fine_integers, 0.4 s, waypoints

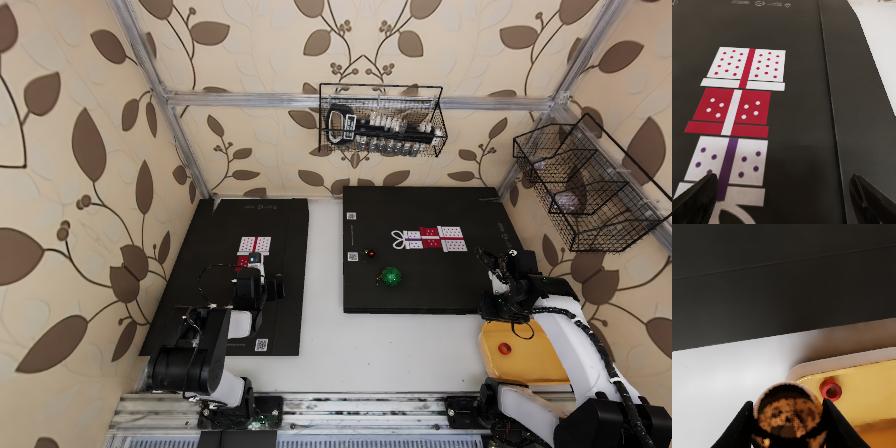R 211 -337 121, 25 -7 -97, -16 -99 3, 46. L 355 295 45, 82 2 -58, 4 -100 2, 93. Camera -123 79 885, 64 -1 -77, -1 -100 1
21055,-33667,12147,30558,-2419,3912,4624,35483,29521,4505,-27850,-759,-14466,9300

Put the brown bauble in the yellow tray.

16610,-47340,11525,30038,-5172,4596,4073,35491,29525,4517,-27846,-761,-14472,9300
